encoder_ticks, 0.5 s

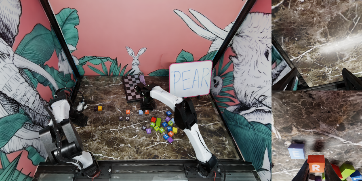R joints 39 140 124 -75 0 36, 366 -10 36, -2 0 -100, 5 -100 0, 28. L joints 29 88 64 -62 3 47, 248 424 100, 8 -3 -100, -34 -94 0, 92. Camera -123 87 863, 64 -2 -77, -1 -100 2
2488,3638,3454,1195,2044,2455,28,2373,3054,2780,1343,2083,2584,92

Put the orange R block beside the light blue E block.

2481,3660,3462,1205,2054,2474,18,2373,3054,2780,1343,2083,2584,93
